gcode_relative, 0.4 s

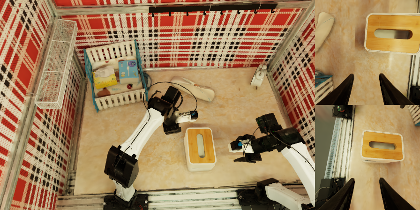R 151 -171 191, 4 59 -80, 100 4 8, 54. L 289 68 192, 10 -37 -92, -100 -4 -9, 54. Camera -144 172 1107, 51 -2 -86, -5 -100 0

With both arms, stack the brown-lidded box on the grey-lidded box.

T1 G91 G1 X-0.7 Y-0.6 Z-0.8 A0.0 B0.0 C0.0 S53.5
T2 G91 G1 X-1.0 Y-1.1 Z0.2 A0.0 B0.0 C0.0 S54.2
